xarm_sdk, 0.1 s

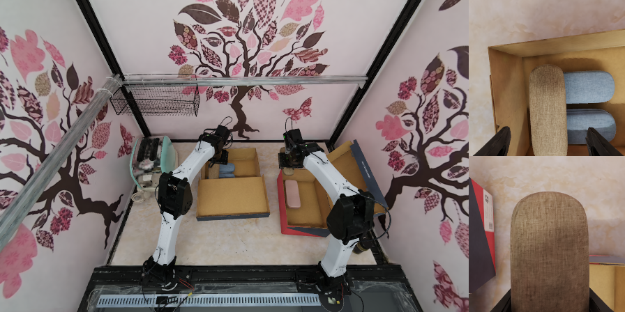R 456 -197 179, 49 -2 -87, 4 -100 5, 54. L 491 153 139, 39 13 -91, 0 -99 -14, 70. Camera -102 31 887, 64 2 -77, 4 -100 0
right.set_servo_cartesian([455.8, -196.5, 179.3, 176.8, -29.3, 3.7])
right.set_gripper_position(490)
left.set_servo_cartesian([491.3, 153.0, 138.5, -171.2, -22.9, -3.5])
left.set_gripper_position(635)

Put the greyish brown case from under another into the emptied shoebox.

right.set_servo_cartesian([433.4, -224.5, 184.7, 177.0, -28.3, 3.3])
right.set_gripper_position(423)
left.set_servo_cartesian([479.9, 159.9, 129.5, -167.7, -19.5, -1.6])
left.set_gripper_position(643)
